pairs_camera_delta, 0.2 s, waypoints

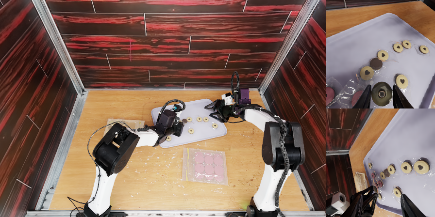R 237 14 985, -67 2 74, 56 67 49, 53. L 88 80 1006, 53 -14 84, 83 28 -48, 29. Camera 899, 0 -63 -78

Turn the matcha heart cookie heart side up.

R: position x=+41 y=-1 z=-12 rotation rx=+20.4 ry=+17.4 rz=-10.8 grip=+1 | L: position x=-23 y=+43 z=-2 rotation rx=-2.8 ry=-7.6 rz=+14.9 grip=-3
